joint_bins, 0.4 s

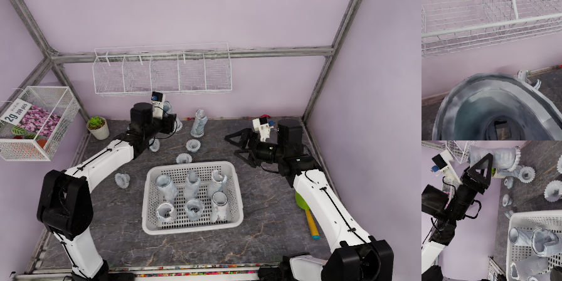R joints 8 72 61 -16 -51 52, 333 -131 305, 46 84 -30, 10 -38 -92, 88. L joints -21 106 84 2 -2 -1, 538 110 256, 89 -30 -36, -32 -95 1, 58. Camera -116 -50 876, 64 -1 -77, -3 -100 -1

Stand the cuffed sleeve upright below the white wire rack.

124 130 138 118 120 143 255 134 157 127 154 133 130 49
